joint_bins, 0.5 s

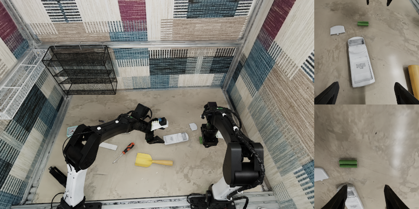R joints -2 90 67 -65 1 92, 278 -321 89, 0 -1 -100, -100 8 -1, 56. L joints -38 122 87 -21 43 42, 331 -94 82, -10 -79 -61, -100 8 5, 83. Camera -113 -54 891, 63 -2 -78, -5 -100 -1

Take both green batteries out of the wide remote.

128 128 128 128 128 128 154 129 118 120 125 129 129 234
